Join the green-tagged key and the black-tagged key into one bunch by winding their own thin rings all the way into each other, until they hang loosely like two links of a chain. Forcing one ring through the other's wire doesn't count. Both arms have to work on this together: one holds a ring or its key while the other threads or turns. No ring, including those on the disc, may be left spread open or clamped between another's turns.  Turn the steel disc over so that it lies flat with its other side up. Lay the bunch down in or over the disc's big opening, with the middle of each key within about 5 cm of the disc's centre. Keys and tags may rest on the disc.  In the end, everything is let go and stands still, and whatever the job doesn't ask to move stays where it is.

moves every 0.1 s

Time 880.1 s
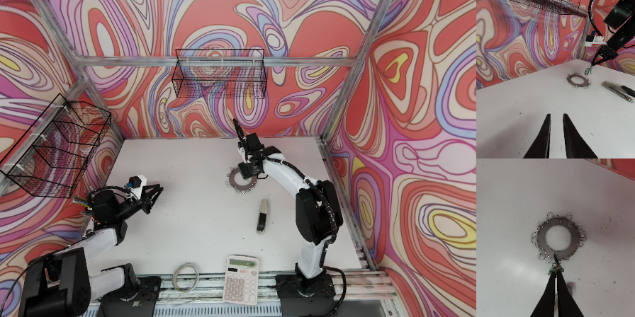C551 R511686384481589541591500542001 L427677361564517575577498436017

R503506494496500499499
R502504496
R501502498
hold
hold
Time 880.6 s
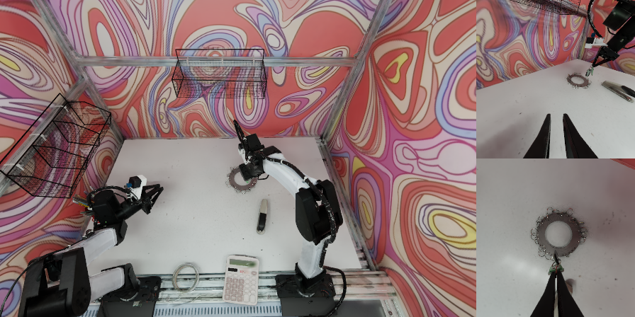C551 R512687383482591538591500542001 L427677361564517575577498436017

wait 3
R501511504
R502522508
R501530512
R500533514
R496527518
R493520520503499501499
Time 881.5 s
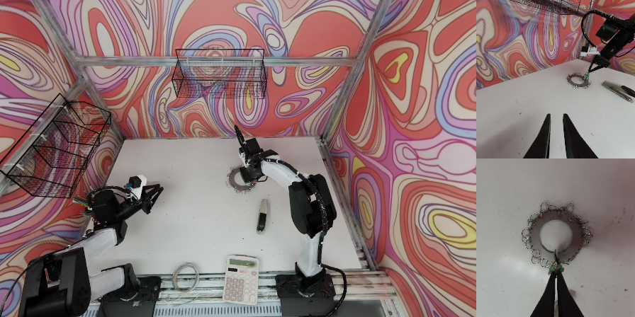C551 R513697385483592536591500541001 L427677361564517575577498436017

R491516522503499501499
R489512525504499501499
R488507528504499501499
R488507526504500501499
R489509523
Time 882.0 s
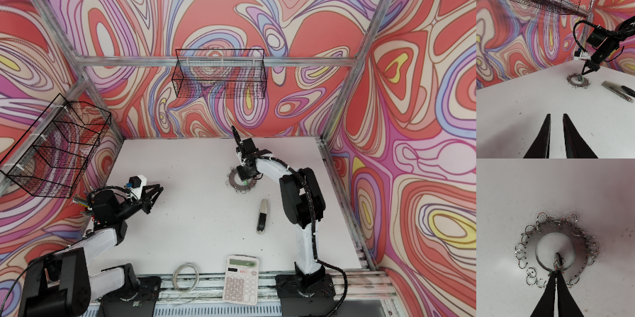C551 R509704394483591537591500542001 L427677361564517575577498436017

R490510522
R490510521
R491508521
R492503517503500501499
R493501516503500501499
